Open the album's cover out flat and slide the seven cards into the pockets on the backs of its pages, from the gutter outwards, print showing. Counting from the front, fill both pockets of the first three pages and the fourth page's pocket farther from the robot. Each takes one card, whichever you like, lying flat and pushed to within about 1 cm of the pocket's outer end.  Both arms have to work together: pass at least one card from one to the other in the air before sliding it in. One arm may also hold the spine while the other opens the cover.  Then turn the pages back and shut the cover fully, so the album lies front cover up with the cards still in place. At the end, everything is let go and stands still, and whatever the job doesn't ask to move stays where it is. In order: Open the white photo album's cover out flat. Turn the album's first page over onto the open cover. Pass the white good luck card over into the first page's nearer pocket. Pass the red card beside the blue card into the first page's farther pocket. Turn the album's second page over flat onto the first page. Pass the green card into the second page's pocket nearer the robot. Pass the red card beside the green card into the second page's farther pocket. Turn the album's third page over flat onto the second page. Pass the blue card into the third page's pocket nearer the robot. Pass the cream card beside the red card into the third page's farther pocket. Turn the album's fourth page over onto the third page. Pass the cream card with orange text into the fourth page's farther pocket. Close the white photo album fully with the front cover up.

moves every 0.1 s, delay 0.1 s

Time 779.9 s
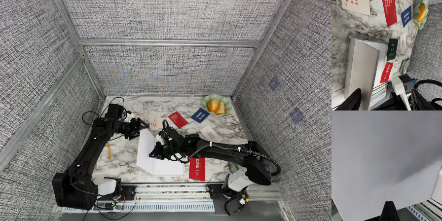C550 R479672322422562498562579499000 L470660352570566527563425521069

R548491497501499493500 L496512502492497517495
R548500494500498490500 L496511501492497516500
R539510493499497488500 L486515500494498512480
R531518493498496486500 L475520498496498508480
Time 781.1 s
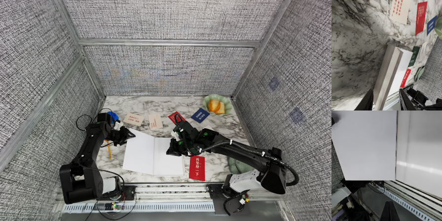C550 R501671324437577499577563500000 L450680350564572527565430531035

R514512502501499490500 L486523500510506483500
R515513502501499489500 L487524500511505483500
R516513503500499488500 L487524501512505483500
R514512502500499490500 L491518501510504485500
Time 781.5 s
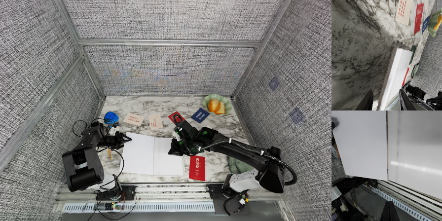C550 R504673325443582499582557500000 L443690350574561530555421526035

R516513503500499489500 L487512501509504488500
R518514502500498488500 L482507500509503490500
R519515503500498487500 L472501500506502492500
R521516503501498486500 L466496501505502494500
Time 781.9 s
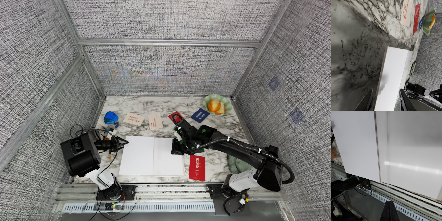C550 R507675326451587499587549500000 L435699350579552532548415520035

R520515502500498487500 L478475499504503495500
R519514502500498487500 L492461494502503495500
R517512502500499489500 L504454490498503495500
R518513502500499488500 L514462482495500500490
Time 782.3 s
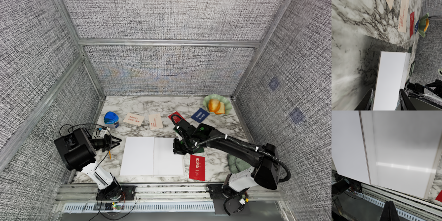C550 R511678327459591500591541500000 L428694351579550535548413515035

R520514502500499487500 L522471477492497505490
R521514502500498486500 L531488470488494509486
R521514502500498486500 L536503467485492511491
R519512501500498488500 L526510475486491509495
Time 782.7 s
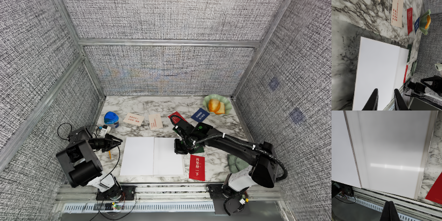C550 R515681329469595500595531500000 L437685343573559534557420518018

R518512501500499488500 L522514479486489511492
R519512501499499488500 L521515480487488512492
R517511501499499489500 L521514481488490511500
R519511501499499488500 L518516481488488512491
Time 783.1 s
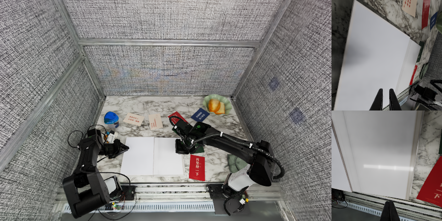C550 R518683330476597500597524500000 L445688336563570533565429526009

R520512501499498487500 L516521483487486514492
R521513502499498485500 L513532485488488511500
R522514502499498484500 L505538491492489507500
R522514501499499484500 L495539500494489503500
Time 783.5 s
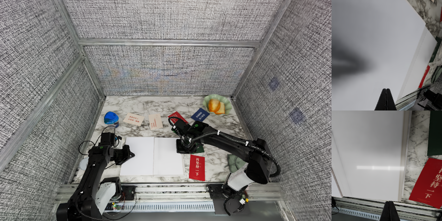C550 R522686331486599501599514501000 L453696329552580530572440535000

R521513501499499485500 L493535504497492502500
R521513500499499485500 L493525507500496501500
R519513500499499486500 L493521507
R517510499499499488500 L494514505
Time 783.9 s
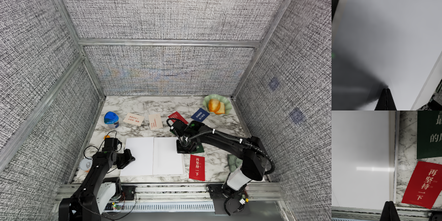C550 R525689332495600501600505500000 L452705329550581530571442541000

R514512498499498491500 L495510502499499502500
R511513498499498493500 L496506499
R510515497499498494500 L496506497498500502500
R510515496498499495500 L496506496497500502500
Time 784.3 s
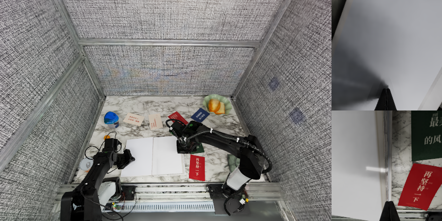C550 R526691333499600502600501500000 L451708329549582530570442542000

R510517495498499494500 L496507495497500502500
R510517496498499495500 L496507494496500502500
R510518496498499495500 L496508493496500503500
R510519496498499495500 L495509492495500503500
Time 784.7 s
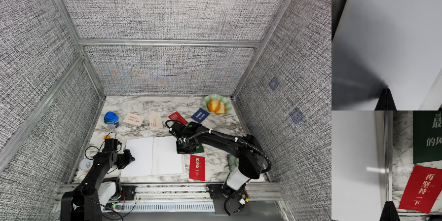C550 R526693333499600502600500500000 L451708329549582530570442542000

R510516496498499495500 L495509492495500503500
R510514496498499495500 L496508492495500502500
R510511495498499495500 L496508492496500502500
R511510495498499494500 L497507492496500502500
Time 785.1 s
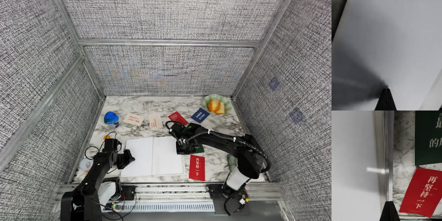C550 R525695334499600503600501501000 L451708329549582530570442542000

R511510494497499494500 L497508492495500502500
R512510494497499494500 L497507492495500502500
R511508494497499495500 L497506493496500502500
R508505496498499496500 L497505494496499502500
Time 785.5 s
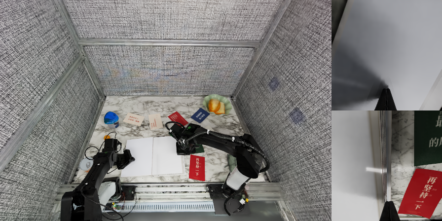C550 R527697333502600501600498501000 L451708329549582531571442541000

R505501498 L497505495497499502500
R503500499 L498505495497499502500
R502500499 L498505495497499502500
L498505495497499502500
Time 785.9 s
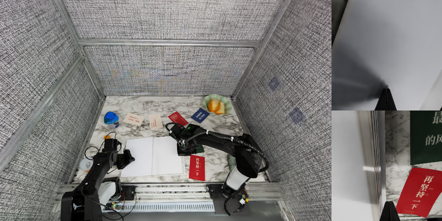C550 R528697333504600500600496502000 L451708329549582531571442541000

L498505495497499501500
L498504495497499501500
L498505495497499501500
L498505495497499501500
L498505495497499501500
L498504495497499502500
R489504502 L498506493496499501500
R479509503500499500500 L498507491495499501500
R475508503 L498507491495499501500
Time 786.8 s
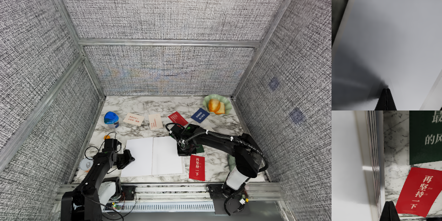C550 R528698332506600499600494502000 L450708329549582531571442541000

R474503503502500503500 L498507491495500501500
R480497503503500504500 L498507491496500502500
R485495503503501504500 L498507491496500502500
R486495503502501504500 L498507491496500502500
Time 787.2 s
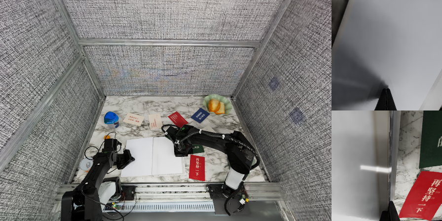C550 R525701333508600498600492503000 L450708329549582530570442542000

R486496503502501504500 L498507491496500502500
R486495503502500504500 L498507491496500502500
R486495503502500505500 L498507491496500502500
R487495502502500505500 L498507491496500502500
